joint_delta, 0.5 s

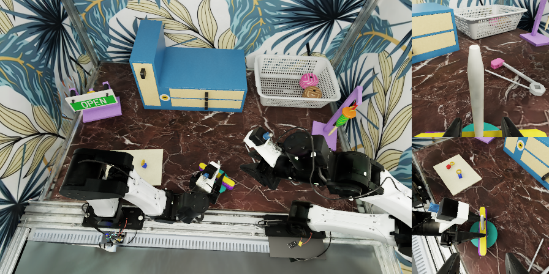R joints 69 40 59 -57 7 5, 105 -109 276, 39 68 -62, 87 -50 -1, 41. L joints -90 96 25 50 -57 -17, 141 -35 105, 83 -51 -21, -52 -85 0, 35. Camera -173 6 848, 52 0 -86, 4 -100 2

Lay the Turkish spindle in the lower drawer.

R500500500500500500501 L500500496501500500465
